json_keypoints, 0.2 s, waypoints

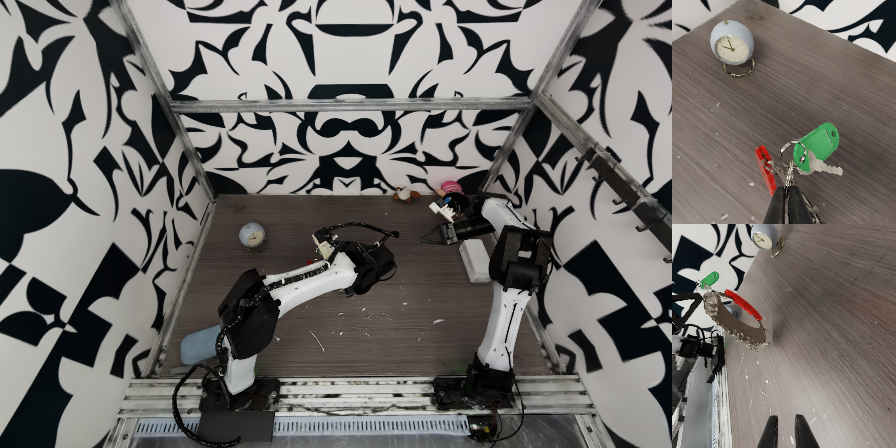R 408 -230 151, -1 92 -40, 56 -32 -76, 12. L 310 88 190, 67 46 -58, 59 -81 3, 1. Camera -116 62 885, 62 -1 -78, -1 -100 1
{"right": {"points": [409.3, -340.6, 198.3, 398.8, -225.3, 163.1, 416.9, -235.6, 138.7]}, "left": {"points": [229.9, 32.4, 259.9, 316.5, 79.5, 190.7, 304.1, 96.6, 190.0]}}

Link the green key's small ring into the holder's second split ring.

{"right": {"points": [409.4, -340.7, 198.3, 398.8, -225.4, 163.0, 416.7, -235.6, 138.7]}, "left": {"points": [229.5, 33.6, 253.0, 313.3, 82.4, 181.6, 301.5, 98.6, 181.7]}}
